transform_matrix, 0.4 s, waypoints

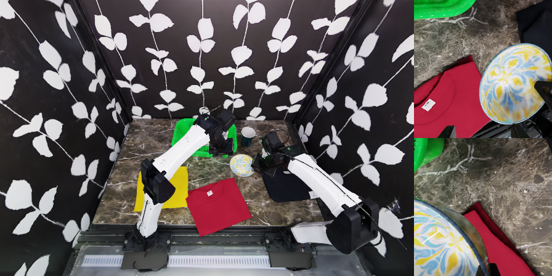R 270 -169 174, 26 27 -93, -40 -84 -36, 3. L 302 -36 242, 7 -38 -92, -15 -92 37, 46. Camera -122 58 880, 63 -1 -77, 0 -100 1
right matrix: 0.878 -0.400 0.263 0.270 -0.464 -0.845 0.267 -0.169 0.115 -0.356 -0.927 0.174; gripper: 0.003
left matrix: 0.986 -0.151 0.073 0.302 -0.112 -0.917 -0.384 -0.036 0.124 0.370 -0.921 0.242; gripper: 0.046

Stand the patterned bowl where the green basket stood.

right matrix: 0.879 -0.399 0.261 0.270 -0.463 -0.845 0.268 -0.169 0.114 -0.356 -0.927 0.174; gripper: 0.000
left matrix: 0.991 -0.132 0.035 0.300 -0.105 -0.898 -0.426 -0.065 0.087 0.419 -0.904 0.163
